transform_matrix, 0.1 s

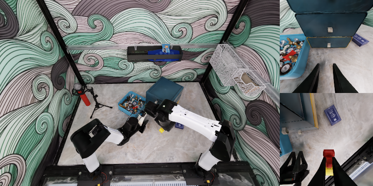R 219 -117 168, 23 -24 -94, -73 -68 0, 17. L 306 3 75, 69 -60 -41, -66 -75 0, 32. Camera -130 38 871, 65 0 -76, -2 -100 -1
right matrix: 0.644 -0.729 0.230 0.219 -0.689 -0.684 -0.240 -0.117 0.332 -0.004 -0.943 0.168; gripper: 0.017
left matrix: 0.307 -0.659 0.686 0.306 -0.273 -0.752 -0.600 0.003 0.911 -0.003 -0.411 0.075; gripper: 0.032

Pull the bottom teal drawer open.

right matrix: 0.631 -0.740 0.231 0.219 -0.696 -0.672 -0.251 -0.118 0.342 -0.002 -0.940 0.172; gripper: 0.000
left matrix: 0.314 -0.641 0.700 0.313 -0.263 -0.767 -0.585 -0.010 0.912 -0.001 -0.409 0.073
